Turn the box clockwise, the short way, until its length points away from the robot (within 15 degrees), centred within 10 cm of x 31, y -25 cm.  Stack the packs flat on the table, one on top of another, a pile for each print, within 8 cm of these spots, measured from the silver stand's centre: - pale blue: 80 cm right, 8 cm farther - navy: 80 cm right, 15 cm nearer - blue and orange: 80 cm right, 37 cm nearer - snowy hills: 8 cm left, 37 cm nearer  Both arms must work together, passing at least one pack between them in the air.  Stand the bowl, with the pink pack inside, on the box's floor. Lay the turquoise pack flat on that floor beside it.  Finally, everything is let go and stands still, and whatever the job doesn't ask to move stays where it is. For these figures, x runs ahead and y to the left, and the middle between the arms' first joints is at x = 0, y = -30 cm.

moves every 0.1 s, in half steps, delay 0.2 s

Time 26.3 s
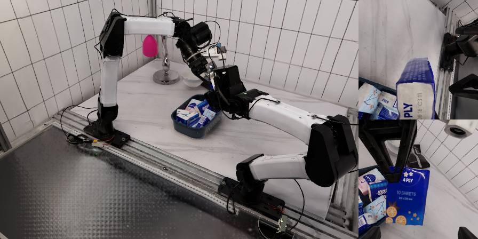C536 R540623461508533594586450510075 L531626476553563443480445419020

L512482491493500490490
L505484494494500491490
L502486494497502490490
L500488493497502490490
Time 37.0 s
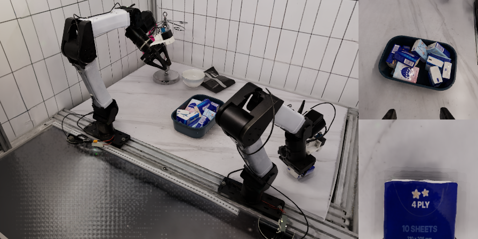C536 R603677415533594513547496412041 L490621500571565473464500407044

R489506501501494506500
R489506501501494506500
R489506501501496506500
R490506500501496506500
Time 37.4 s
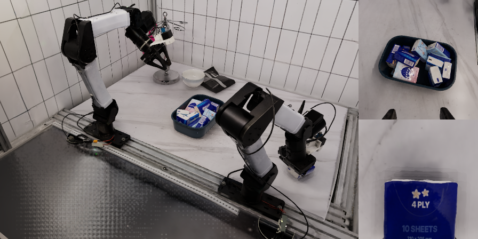C536 R603677415533593514547497412041 L490621500571565473464500407044

R491504498
R494502498
R494502498
hold
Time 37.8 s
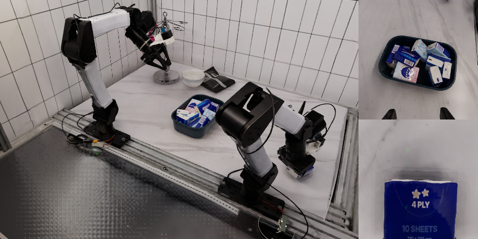C536 R602677416531594515549498413041 L490621500571565473464500407044

hold
hold
hold
hold
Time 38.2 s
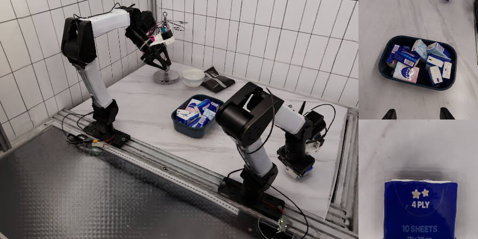C536 R602678415530594515549498413041 L490621500571565473464500407044

R503498500500500500540
R503498500500500500540
R502498501500500500533
R502498501500500500511
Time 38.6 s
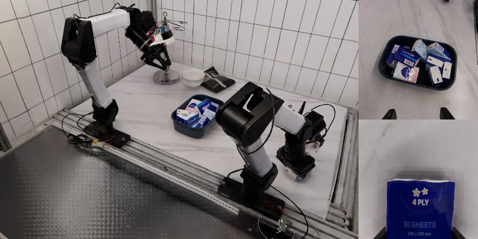C536 R602678415530594515549498413067 L490621500571565473464500407044

R502498501500500500505
hold
hold
hold
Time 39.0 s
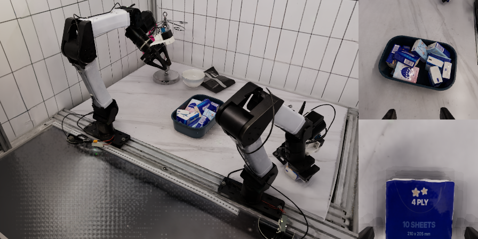C536 R602678415529594515549498413088 L490621500571565473464500407044

R498472499
R495446496
R483412509502492497500
R466394522502484497500
R444420537500472500500
R432452543496468502500
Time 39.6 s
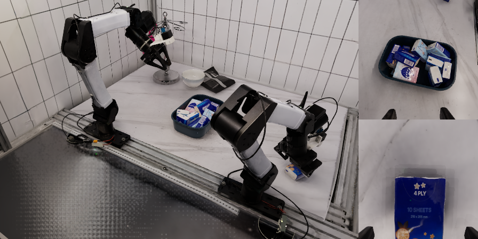C536 R601669416531594517551499414088 L490621500571565473464500407044

R439482534494474505500
R448484535496476502500
R458474546500474497500
R465472546502478494500
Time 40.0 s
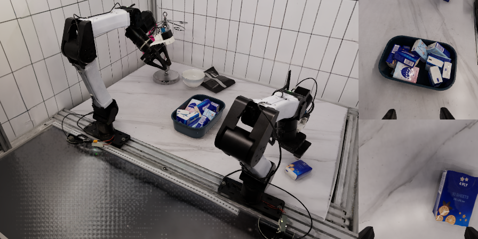C536 R591661425525594523569500427088 L490621500571565473464500407044

R464474550502476494500
R461476554503474492500
R467480550502478494500
R466478554503476492500
